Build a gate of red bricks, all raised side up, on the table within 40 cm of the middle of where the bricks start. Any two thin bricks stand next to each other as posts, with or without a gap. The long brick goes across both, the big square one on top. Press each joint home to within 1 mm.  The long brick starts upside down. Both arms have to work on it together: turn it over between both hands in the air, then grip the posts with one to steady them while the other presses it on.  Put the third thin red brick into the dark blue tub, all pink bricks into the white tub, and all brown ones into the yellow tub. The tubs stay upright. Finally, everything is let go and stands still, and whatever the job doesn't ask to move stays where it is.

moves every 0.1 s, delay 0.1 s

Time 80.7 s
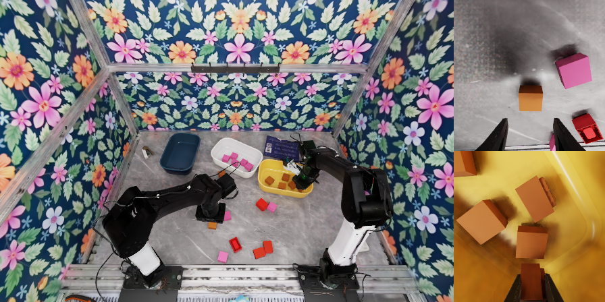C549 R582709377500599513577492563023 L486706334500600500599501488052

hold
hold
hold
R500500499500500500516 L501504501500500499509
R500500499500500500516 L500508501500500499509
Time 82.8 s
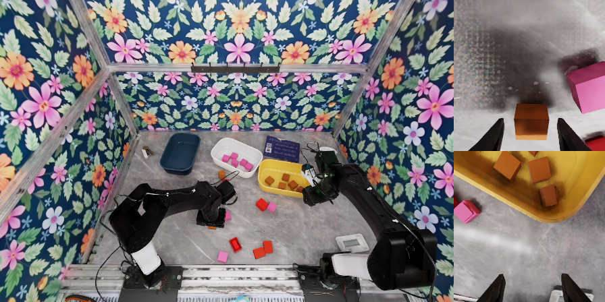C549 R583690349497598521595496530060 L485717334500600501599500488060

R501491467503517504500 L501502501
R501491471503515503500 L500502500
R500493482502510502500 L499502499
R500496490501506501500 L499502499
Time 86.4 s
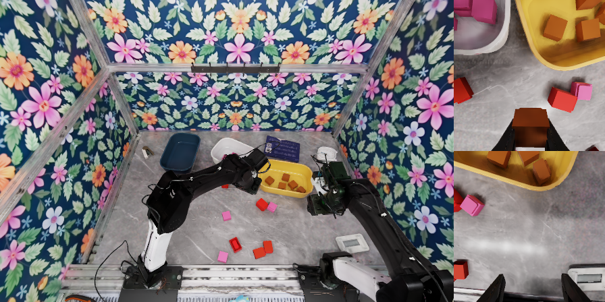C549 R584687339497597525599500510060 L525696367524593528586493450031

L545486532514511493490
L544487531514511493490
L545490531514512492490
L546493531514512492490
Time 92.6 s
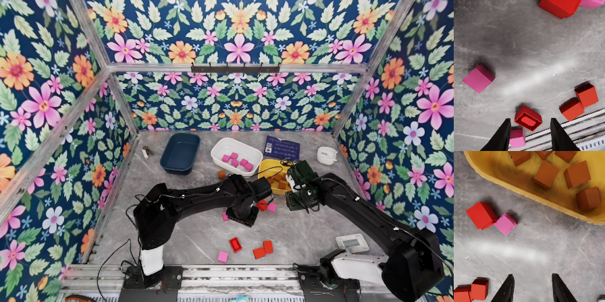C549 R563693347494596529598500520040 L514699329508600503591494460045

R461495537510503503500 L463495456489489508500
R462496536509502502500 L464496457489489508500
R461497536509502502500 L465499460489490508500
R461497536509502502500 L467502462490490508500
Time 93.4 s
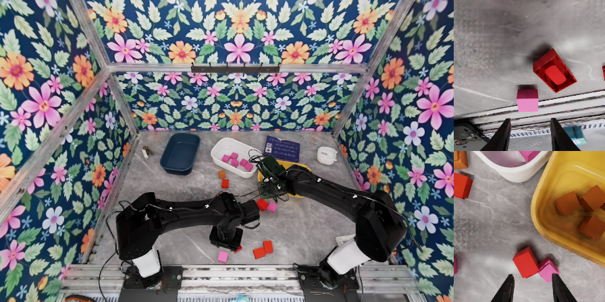C549 R539695363490592539597501524040 L499705308496599484596500474045

R460499535509501502500 L495503496
R459499534508501502500 L495499497
R460499533508501502500 L495495497
R460500533508501502500 L493495496
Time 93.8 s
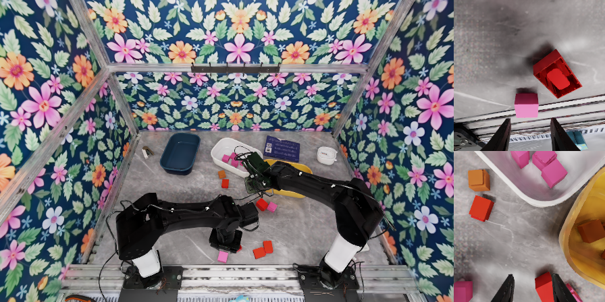C549 R528697369488590543597501526040 L499708307497599484597499475045

R460501533508500502500 L492495496499498503500
R461501532508500502500 L491495496499499503500
R460502532508500502500 L491495496499499503500
R460503532508500502500 L492495496
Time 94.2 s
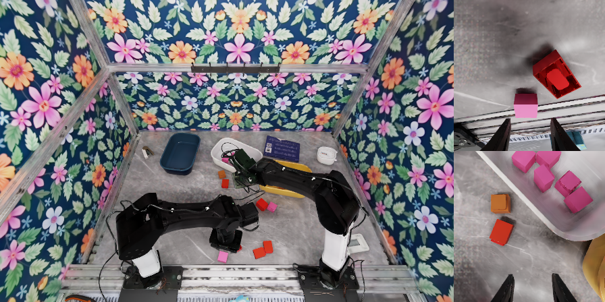C549 R515698377485587547596501528040 L499708307498599484597498476045

R460504532507500502500 L494496497
R465507530507500501500 L496497498
R472509526506501500500 L498499500
R478509522505501500500
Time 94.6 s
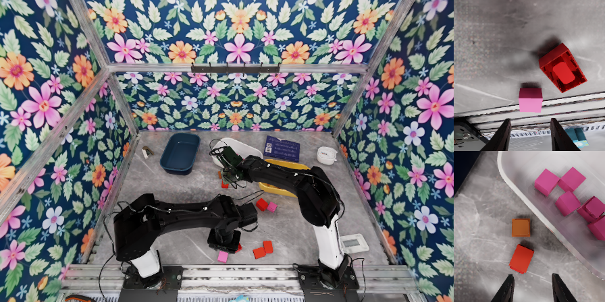C549 R502700386482584552595501530040 L497706306496599483597500477045

R482508520504501500500
R484507518504501500500
R489505514504501500500
R492507512504501500500
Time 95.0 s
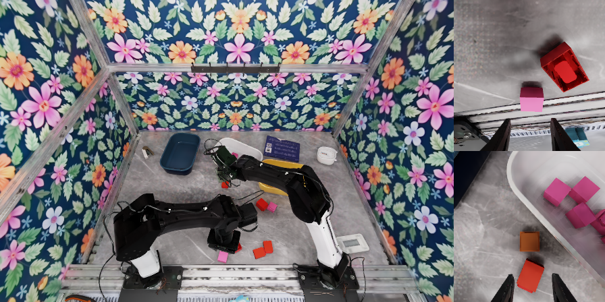C549 R497703389482583553595501531040 L497706306495598483597501477045

R495508511503501500500
R495511511
R496514511
R497515511
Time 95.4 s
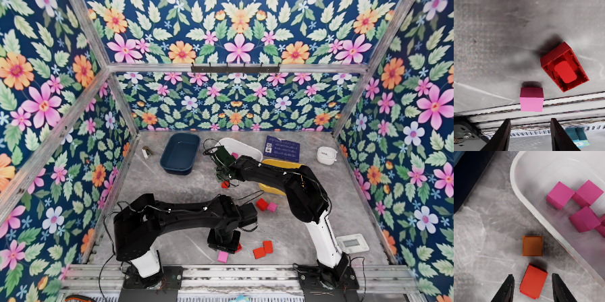C549 R496703390481582554595501531040 L497706306495598483597501477045

R497514511
R498511510
R499509510
R499507509
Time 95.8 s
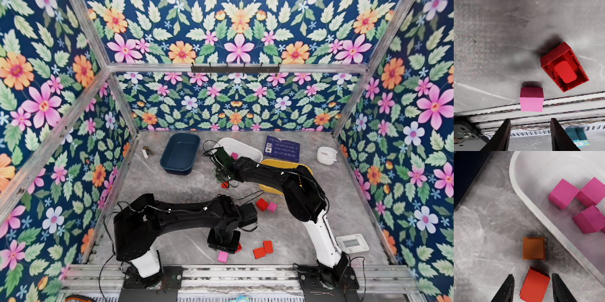C549 R495706391481582554595501531040 L497706306495598483597501477045

R499507509
R500507508
R500508508
R500506508
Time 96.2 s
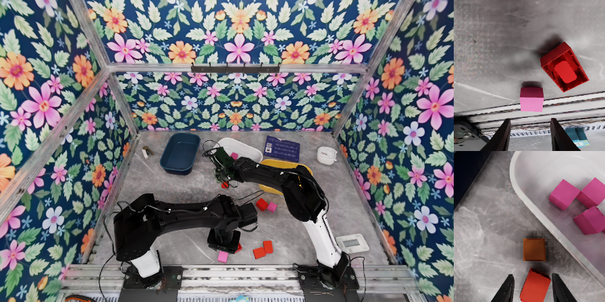C549 R495706391481582555595501531040 L497706306495598483597501477045

R500501507
R500496506
R500495504
R500497502
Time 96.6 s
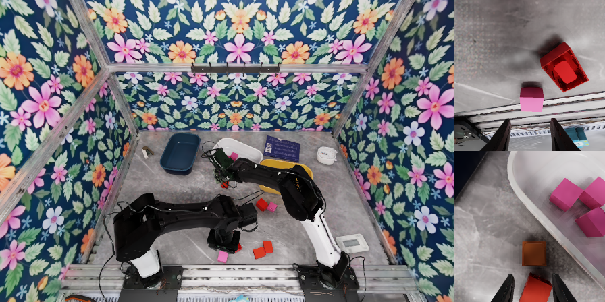C549 R495708392482582555595500530040 L497706306495598483597501477045

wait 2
R500503501
R499507502
R499507502 L500500499
R500507502
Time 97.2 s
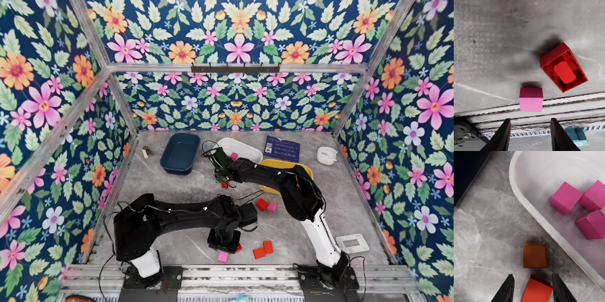C549 R494708393482581556595500530040 L497706306496598483597500477045

R501505501
R501504501
R501503501
R501503501
R500513504
R499522507
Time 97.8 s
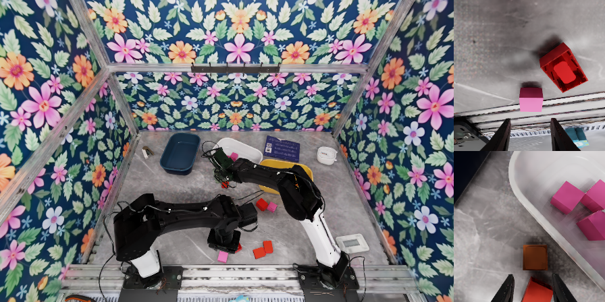C549 R494709393482581556595500531040 L497706306496599483597500477045

R498527507
R497525506
R497514504 L500514499
R496503503 L499528498
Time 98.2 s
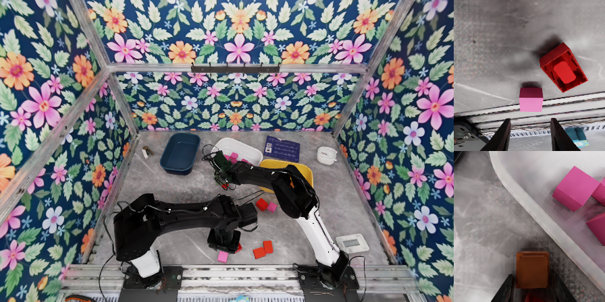C549 R494717395484582555595499530040 L497706306496599483597500477045

R497498502 L498536497
R497497501 L498537496
R498499500 L502523499
L503513500
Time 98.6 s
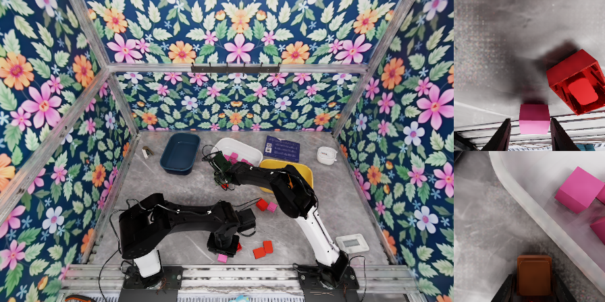C549 R494718396483581556595499530040 L496714305495598483597501476045

L502506500
L499505499
R499499499500499500460 L496505498
R499499499500499500460 L496505498
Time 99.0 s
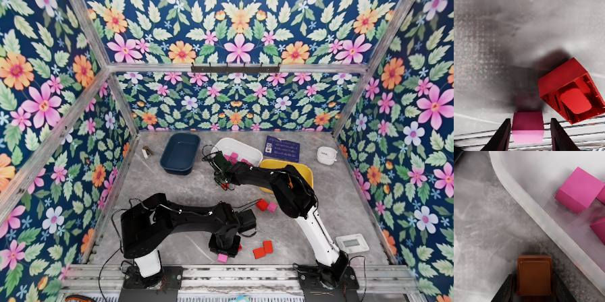C549 R494718396483581556595499530036 L498716306497599484597499476045

R500500499499499500470 L496504498
R500500499499499500471 L497503498
R497486493499500500471 L498502499500500501460
R495472488 L499501499500500500460
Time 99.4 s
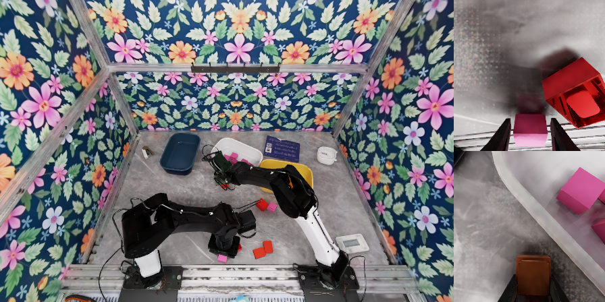C549 R493718396482581556595500531031 L497717305496599484597500476038

R495471488 L500500500500500500471
R499459488499502501490 L500500500500500500471
R500448487498504501490 L500500500500500500471
R501438487498505502490
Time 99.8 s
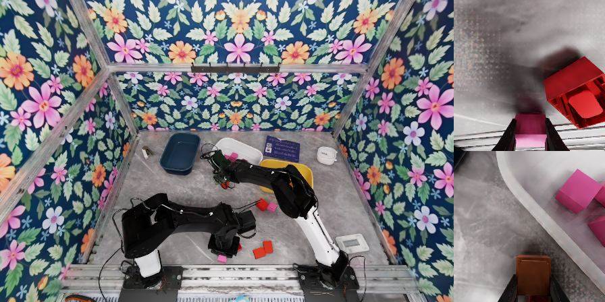C549 R493715395484583553595499530031 L497717305496599483597500476031

R508426489497508503490 L500485503
R518423487494510502490 L501470505501500499490
R532437487491511501490 L505464518504500498490
R544452486490512500490 L511462531507500495490
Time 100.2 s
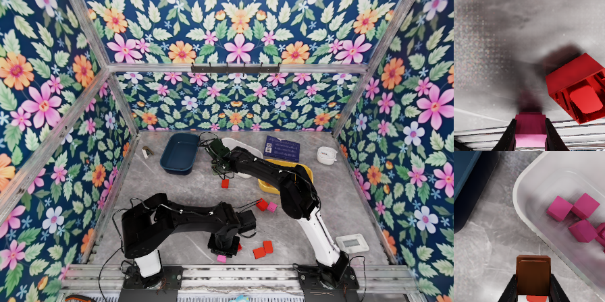C549 R493696395484583553597503524031 L497715305495598483597501476031

R551469485489511499490 L511467537508500494490
R555479488489511499490 L508474542509501495490
R553484488490510500490 L509478543510502495490
R550488486491509500490 L510481544510502495490
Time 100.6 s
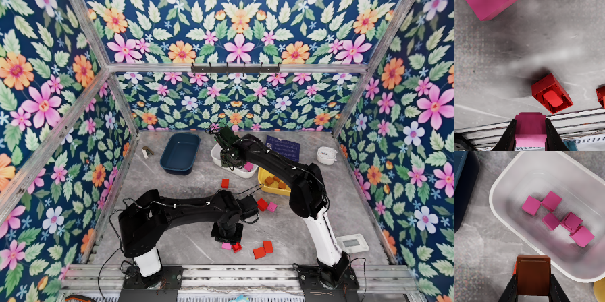C549 R506688395489588547599505514031 L501707315501599489598496479031

R549491486492508501490 L511483546510502495490
R548492487493508501490 L512486547510503496490
R547493487493508502490 L513487547511503496490
R547493489493508502490 L515486548511503495490
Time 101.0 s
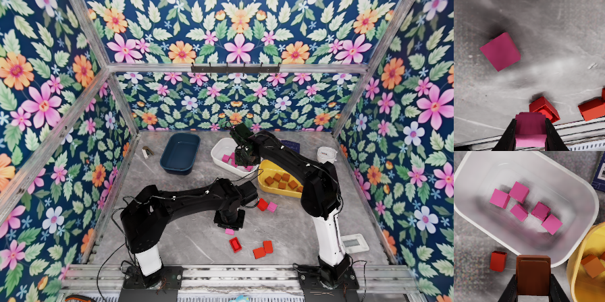C549 R521687394494591541600505504031 L504704328506600497598494479031

R546495489493507502490 L516485550512502494490
R544497488493507501490 L516485550512502493490
R544500487493506501490 L516484551513502493490
R544502486493506501490 L517484551513502493490
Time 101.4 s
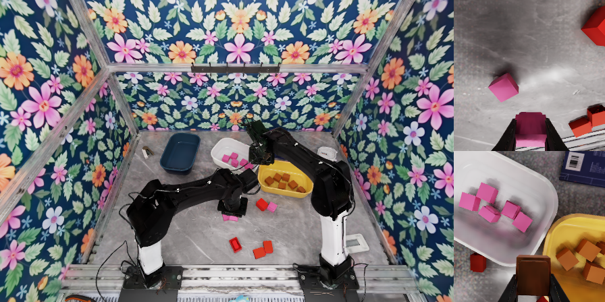C549 R535688394496593535600507494031 L508702340510599504597491478031

R543502486494505501490 L517484551513502494490
R543503488494505501490 L517483553513502493490
R542505489494505501490 L517483553513502493490
R539505490495505501490 L516483552513501493490
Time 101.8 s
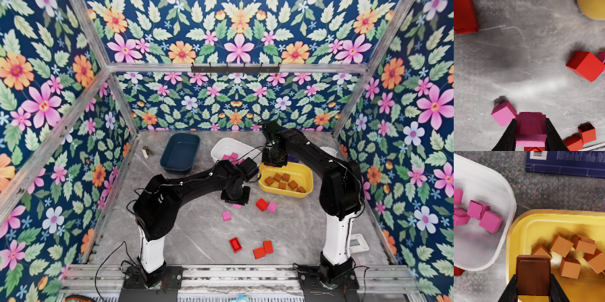C549 R550692393498596529599507485031 L512700353515598512597488477031

R539507490495505501490 L517482553513501493490
R539507490495505502490 L517482553513501493490
R538506491495505502490 L517481553514501493490
R538507491495505502490 L516481554514501493490
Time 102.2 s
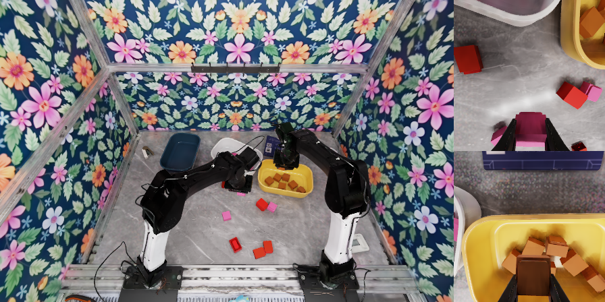C549 R561696393499597523597506478031 L516698364520596519596485476031

R536508491495504501490 L516481553514501494490
R532511489495504501490 L515481552514501494490
R522509489495502501490 L512483541512501495490
R515512489496501501490 L510485536511501495490
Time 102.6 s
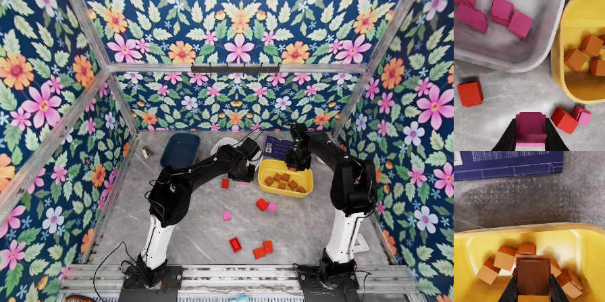C549 R576700393500598519595506470031 L520695378525593528595482475031

R509513490496500500490 L509486534510501495490
R507516489495500500490 L509487534510501495490
R507515490495500500490 L508487532509501496490
R507516490495500500490 L508487529509501496490
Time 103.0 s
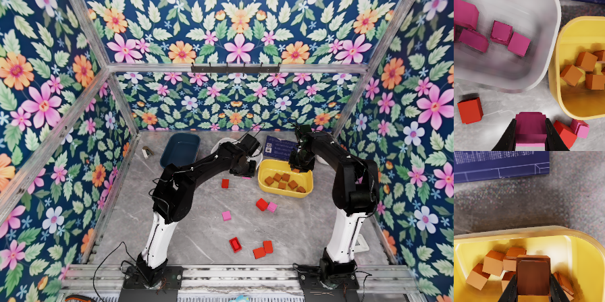C549 R579701393499598519595507468031 L522695384527591532595481474031

R506517489495500500490 L508486526509501496490
R505518488495500500490 L507486524508501496490
R505517489495500500490 L506486525508500496490
R505516489495501500490 L506486526508500496490
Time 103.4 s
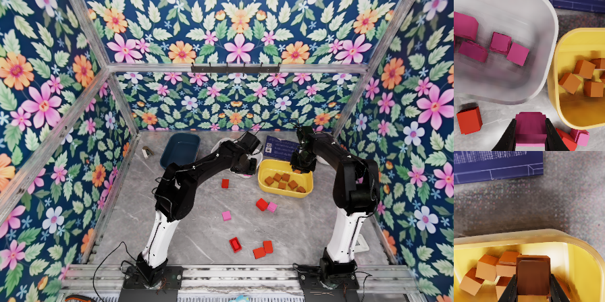C549 R581703393500598519594506468031 L523695387528590533594481473031

R504515490495501500490 L505487524508500496490
R503513489495500500490 L505487520507500496490
R501511489495500500490 L504487517507501497490
R501510488495500500490 L504487516507501497490
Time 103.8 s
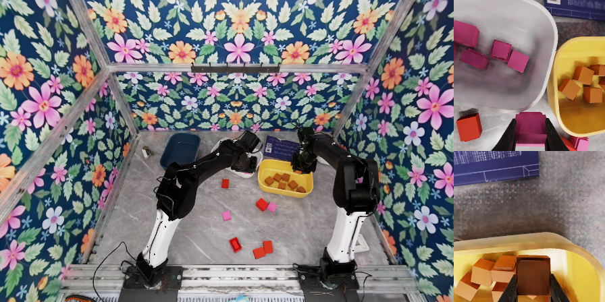C549 R582705394500598519594506467031 L524695390529589535594480473031

R500510488494500500490 L504487516506501497490
R500510488494500500490 L504487516506500497490
R500509489495500500490 L503489514505500497490
R500506490496500500490 L502493509504500498490
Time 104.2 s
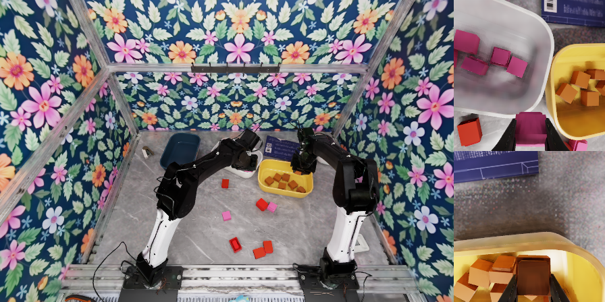C549 R582706393500598518594506467031 L525694391530588537594479472031

R500503493 L501497504
R500500497
hold
hold
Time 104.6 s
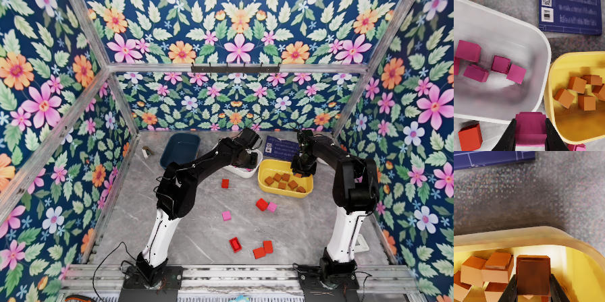C549 R582708391500599514594505467031 L525692394532586540593478471031

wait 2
R500505500 L504503513503500499490
R500511501 L509505528505500497490
R500515501 L512507537507500496490
R500510505 L511512541508499495490
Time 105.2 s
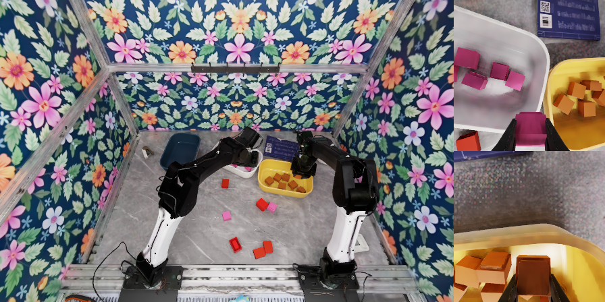C549 R582710389500599512594504467031 L527693398533584543593478471031

R500506506 L511514540508500494490
R500503507 L512512538509500494490
R500502506 L513518534508501494490
R500502505 L512524530508501494490
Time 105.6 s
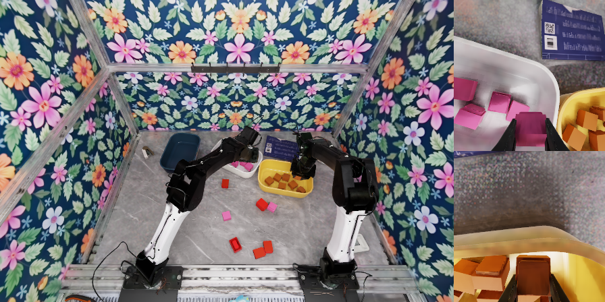C549 R582711390500599513594504467031 L530699410535580549593477471031

R500502504 L510519521506501495490
R500502503 L508518513504501496490
R500501502 L506517506502501497490
R500501501500500500516 L504502503501499496490
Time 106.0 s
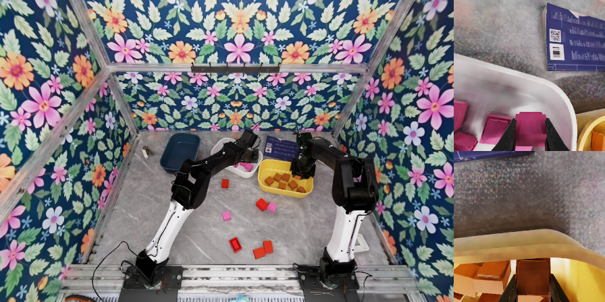C549 R582711391500599514594505467031 L532706416538576553592476470031

R500500500500500500516 L501494500498497495490
R500485502502500500514 L500492499495495495490
R500470505504500500500 L499490498495494494490
R500462506506500501500 L500488499495494494490
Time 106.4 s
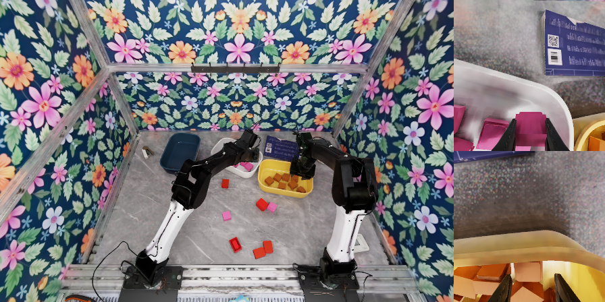C549 R582712391500599514594505467045 L533705417539575554592473472031

R500453506506500501500 L499501498495495495490
R500451503506500501500 L499508498496497496490
R499454501505500500500 L499511498497498497490
R499457499504500500500 L499514498498499498490
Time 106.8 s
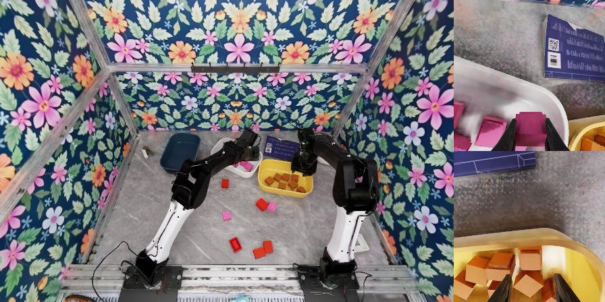C549 R583705392499599515594506467045 L533704417539575554592470476031

R499462498503499500500 L499516498498499498490
R499465498503499500500 L499516498
R499469498504499500500 L499513498
R499476498503500500500 L499511498497500499490
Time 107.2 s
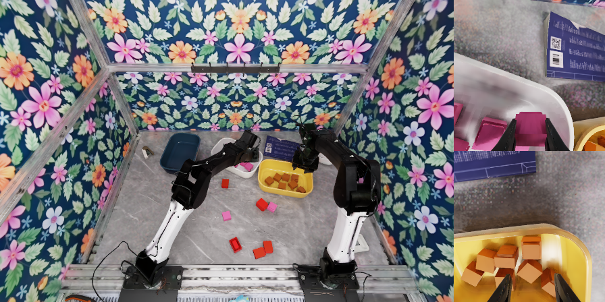C549 R583700392500599515594505467045 L532707417539574555592469477031

R499481498502500500500 L499509498497500499490
R499484498 L499509498497500499490
R499486499501500500500 L499508498
R499489499 L500508498
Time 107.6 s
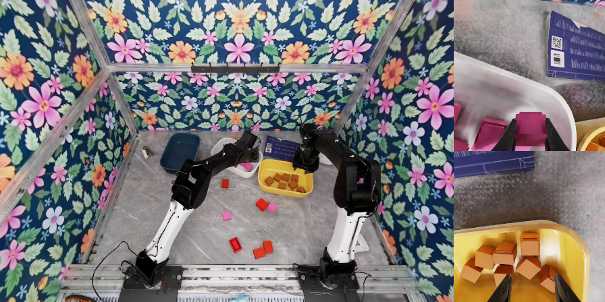C549 R583700391500599513594505467045 L532707417539574555592469477031

R499489499 L499508498
R499489501 L500506498
R499489501 L500503498
R499489501 L500502498
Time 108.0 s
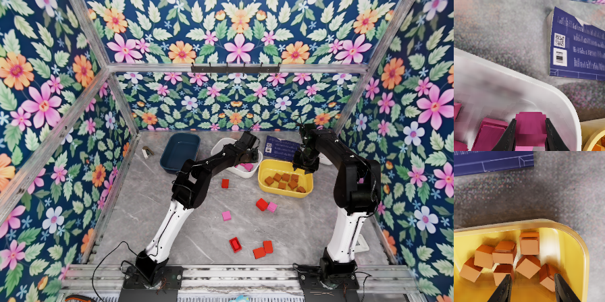C549 R583700391500599513594505467045 L532709417539575554592468478031

R499489500 L500502498
R499489501 L500502499
R499489501
R499489501
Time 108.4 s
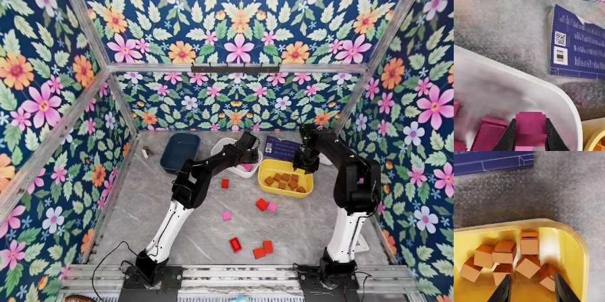C549 R583700390500599512594504467045 L532709417539575553592468478031

R499490501
R499491501
R499493501
R499495501
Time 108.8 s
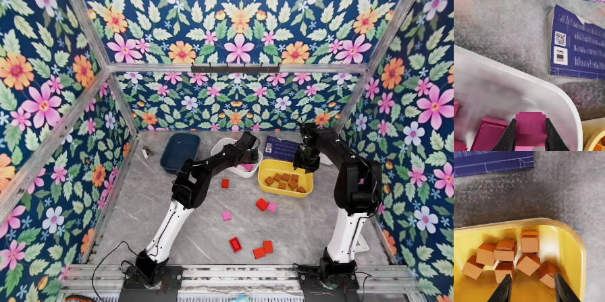C549 R583698390500599513594505467045 L532709417539575553592468478031

hold
hold
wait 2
L500500500500500500515
L500499499500500500515
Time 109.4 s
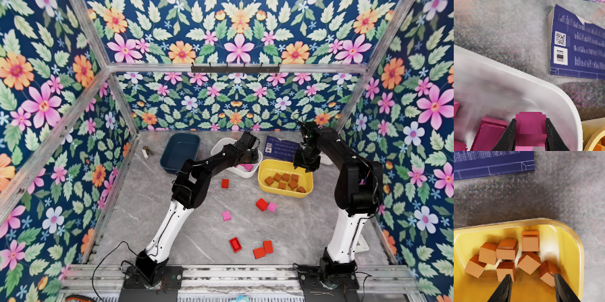C549 R583697391500599514594505467045 L532709417539575553592468478031

L500490499500500500514
L500480499
L500467497500501500519
L501453495501502500519
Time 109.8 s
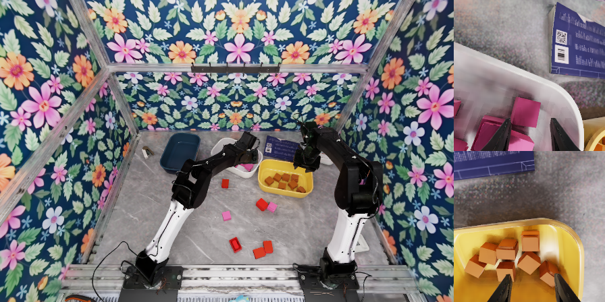C549 R583697391500599514594505467045 L532709417539576552592468478049

L502449484501506502510
L503448473501510504500
L503449462501514506500
L506450455501517507500
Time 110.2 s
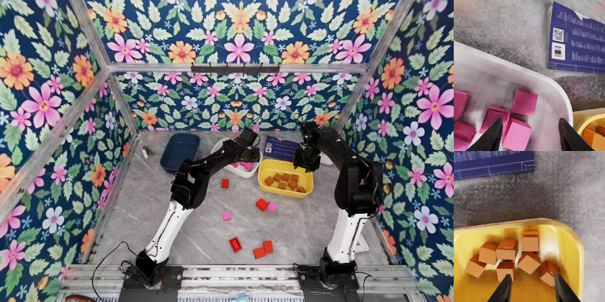C549 R583697391500599514594505467045 L531705415537579549593471477063

L506458449501519508500
L505468447500519509500
L502476447499519510500
L501477449499519510500
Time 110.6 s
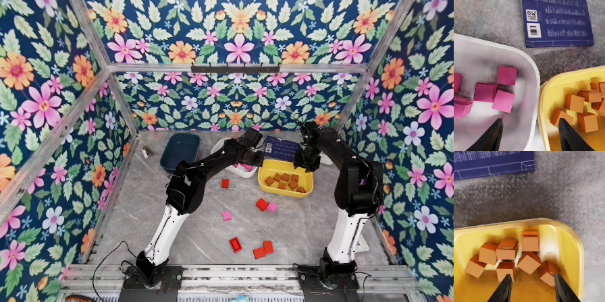C549 R583697391500599514594505467045 L533697400538582542589478461063

L500476449499519509500
L500475449499519509500
L500475449500519508500
L500476449500519508500
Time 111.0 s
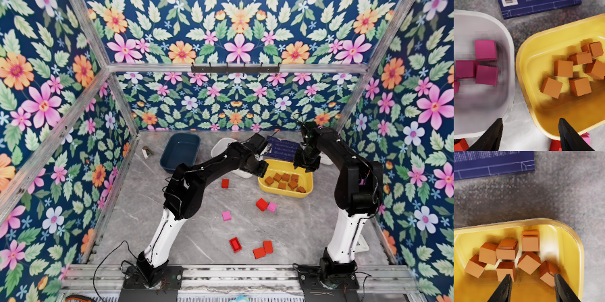C549 R583697391500599514594505467045 L535696386536588532583486446063

L499479447499519509500
L499479448499519509500
L498480448499519509500
L496481449499518509500
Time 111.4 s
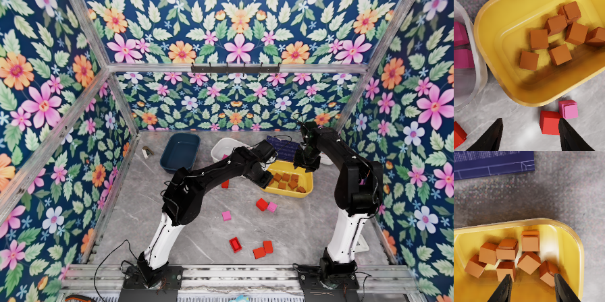C549 R583697391500599514594505467045 L537695372533591524573492432063

L495481449499518509500
L494481450499518509500
L494482450499518510500
L493483450499518510500
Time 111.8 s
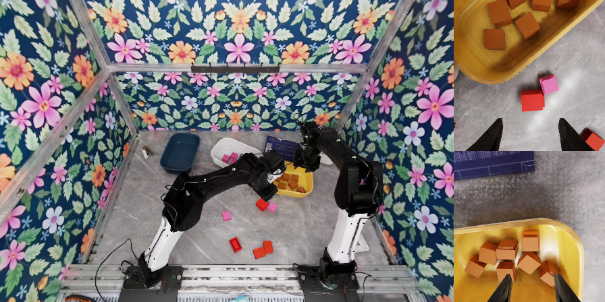C549 R583697391500599514594505467045 L539695358528595515560495420063

L493485450499518510500
L493485452500518509500
L492486453500517509500
L492487454500517509500
